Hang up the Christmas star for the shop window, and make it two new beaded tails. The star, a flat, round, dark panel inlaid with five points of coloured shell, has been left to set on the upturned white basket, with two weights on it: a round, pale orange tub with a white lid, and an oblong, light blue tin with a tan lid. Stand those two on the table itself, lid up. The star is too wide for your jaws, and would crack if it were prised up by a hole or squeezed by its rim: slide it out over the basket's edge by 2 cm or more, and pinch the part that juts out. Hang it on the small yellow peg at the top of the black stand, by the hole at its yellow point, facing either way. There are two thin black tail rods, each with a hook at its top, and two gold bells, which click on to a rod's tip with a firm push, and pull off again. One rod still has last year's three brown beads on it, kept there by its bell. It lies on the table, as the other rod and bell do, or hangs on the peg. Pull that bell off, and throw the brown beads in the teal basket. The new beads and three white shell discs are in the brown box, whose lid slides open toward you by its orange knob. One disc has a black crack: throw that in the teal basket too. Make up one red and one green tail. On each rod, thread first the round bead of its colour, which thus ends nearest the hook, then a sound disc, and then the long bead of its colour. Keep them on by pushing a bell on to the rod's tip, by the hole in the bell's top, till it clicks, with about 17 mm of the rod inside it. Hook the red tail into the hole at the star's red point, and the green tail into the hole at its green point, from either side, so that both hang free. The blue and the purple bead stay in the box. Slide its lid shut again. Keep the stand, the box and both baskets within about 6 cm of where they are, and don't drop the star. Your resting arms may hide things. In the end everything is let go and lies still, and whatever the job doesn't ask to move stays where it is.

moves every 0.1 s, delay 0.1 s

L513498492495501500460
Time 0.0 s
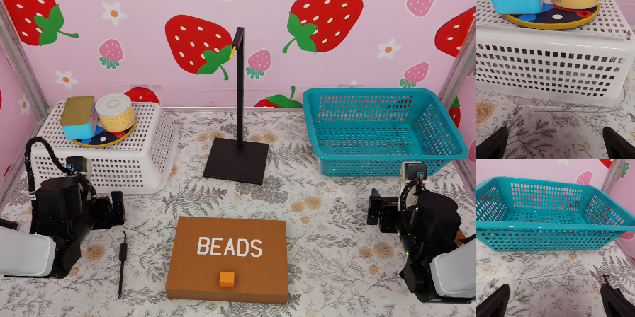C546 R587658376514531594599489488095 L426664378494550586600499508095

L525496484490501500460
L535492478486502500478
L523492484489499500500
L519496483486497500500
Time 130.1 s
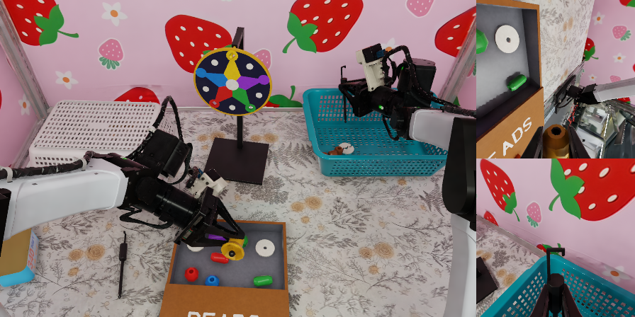C546 R566636440447525581584499555014 L502647340584551480552415503025

R500507501
R500507501
R500506501
R500506501
R500506501
R500505501
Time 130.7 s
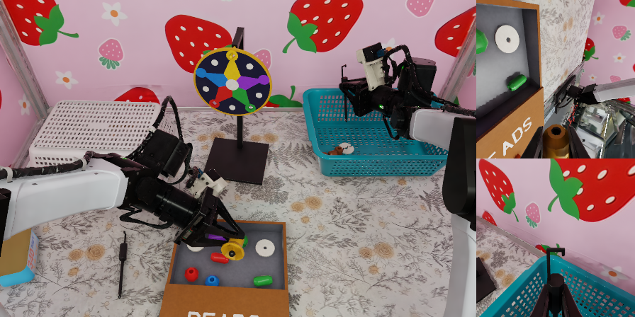C546 R566636440448525582584499554014 L502647340584551480552415503025

R500505501
R500504501
R500503501
R500503501
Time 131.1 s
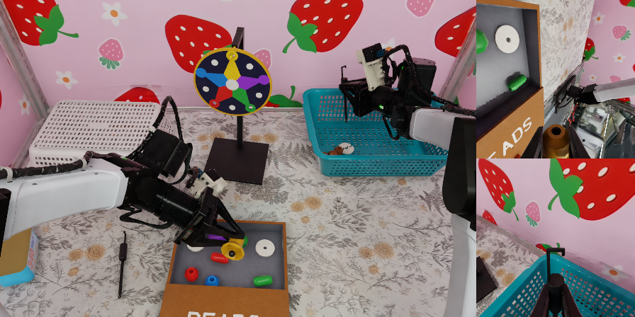C546 R566636440448526581584500554014 L502647340584551480552415503025

R500504501
R500505501
R500505500
R500503500
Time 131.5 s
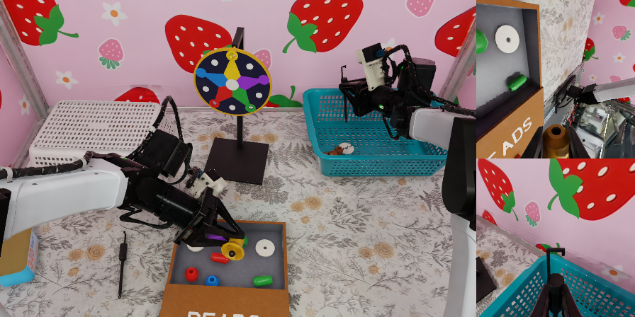C546 R566637440448526581584500554014 L502647340584551480552415503025

hold
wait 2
R507499502496502507490 L488504508503502506500
R514499505492504514490 L475508516505505513500
R517499508488506519490 L467511522507508519500
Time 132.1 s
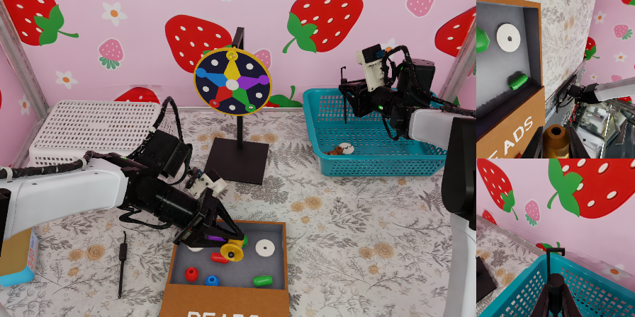C546 R566637440448526581584502554014 L501647340583552480554416501025

R520501508485507522490 L461515526508510522500
R521502507484507524490 L457522519506512525500
R518502506483506525490 L455524514505513527500
R516502506483506525490 L453523514504513528500
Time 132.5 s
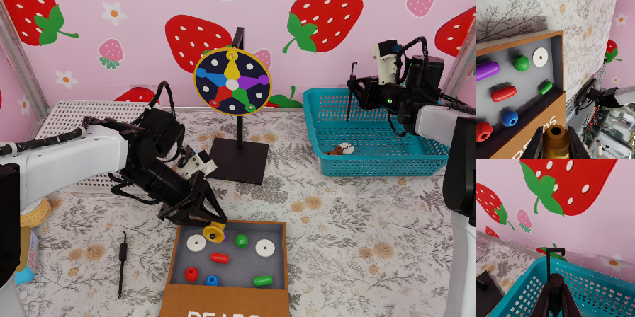C546 R572636443449525582586524546014 L493649351571568481567427488025

R516502506483506525490 L452522514504513528500
R516502506483506525490 L452521515504513528500
R517502506483506525490 L451521515504513528500
R514502502483505524490 L451520516504513528500
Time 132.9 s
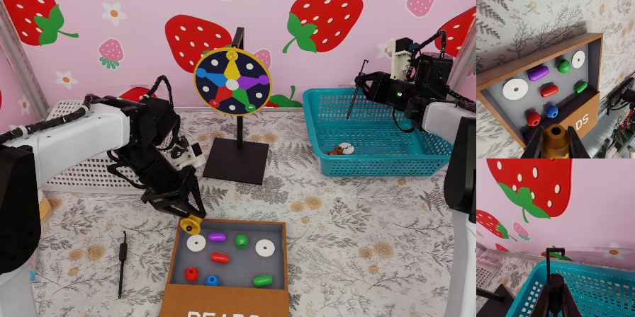C546 R578636446449525582580549535014 L482653357551584482580446475025

R511502498482505524490 L450520517504513528500
R499500484481502520490 L449519518503512528500
R488498473480499517490 L448519519503512529500
R480495462481497513490 L453517516502510526500
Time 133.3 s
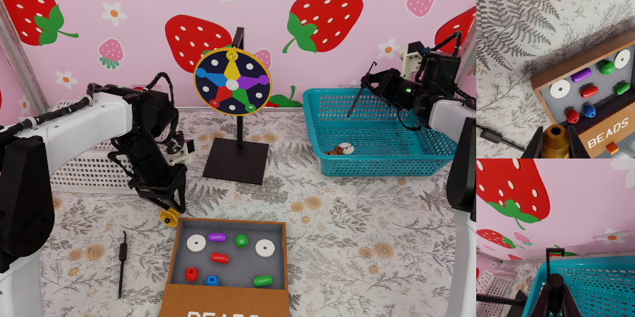C546 R581638446448528580569569521014 L471657364528595485587469462025

R476486453483496509490 L458515514502509523500
R473475450487495506490 L462514512501508521500
R476471461493495504490 L470511509500506516500
R474477461492494504490 L474513507499505514500
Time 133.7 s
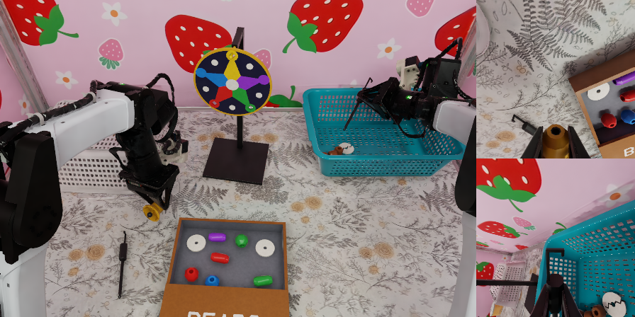C546 R576639435444538573563578508014 L461661369509599490588488454025

R474487458490494504490 L477516506499504512500
R473495451486494504490 L478519507499504512500
R476493457489494503490 L480519506499503510500
R475491457490494503490 L483523503498502508500
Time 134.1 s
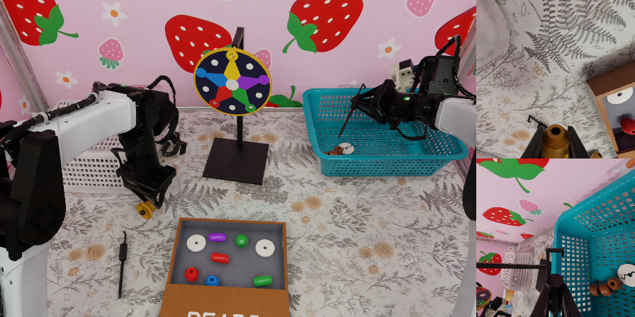C546 R570638425439543567560580503014 L458663371500600493587496450025

R475493455490494503490 L485527500497501507500
R472497449488493504490 L486531499496501506500
R476496456490494503490 L488529499496501505500
R476496456490494504490 L489526499496500505500
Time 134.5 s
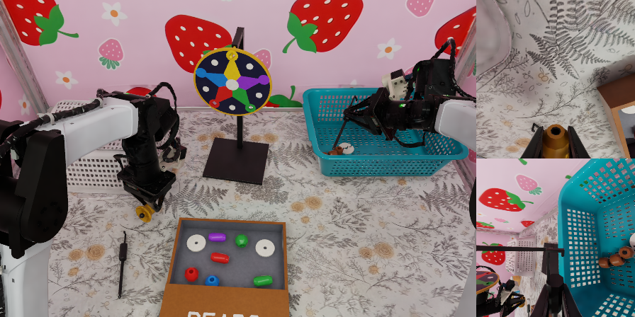C546 R563638414436549559558581496014 L457668372498600494586499449025

R476498454489494504490 L489524499496500505500
R473501449487493504490 L489524498496500504500
R476499456489494504490 L489523496496500504500
R476500455489494504490 L489521496496500504500
